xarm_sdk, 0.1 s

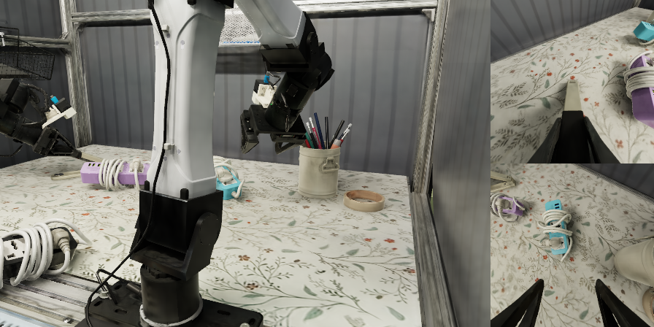R 393 -278 132, 42 50 -75, 67 -73 -11, 69. L 417 270 71, 69 -48 -55, -58 -81 -2, 30. Camera -300 -512 298, 90 35 -26, 36 -93 0
right.set_servo_cartesian([393.1, -277.8, 131.8, -172.0, -40.4, 37.5])
right.set_gripper_position(616)
left.set_servo_cartesian([417.4, 270.1, 71.0, -177.6, -56.7, -37.8])
left.set_gripper_position(268)

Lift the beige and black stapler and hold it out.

right.set_gripper_position(626)
left.set_servo_cartesian([408.6, 273.6, 46.9, -180.1, -56.9, -35.4])
left.set_gripper_position(218)
